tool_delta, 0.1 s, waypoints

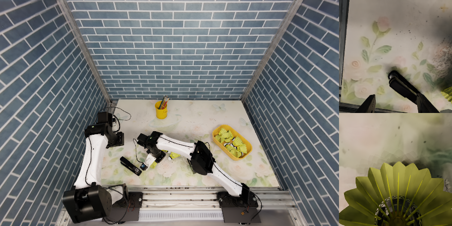R -76 856 341, 0 100 -1, -77 0 64, 30. L -287 694 368, -5 95 30, 99 0 17, 52. Camera 883, 0 77 64, 100 0 0

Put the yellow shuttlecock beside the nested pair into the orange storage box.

R481495383486501511470 L500500500501500500501
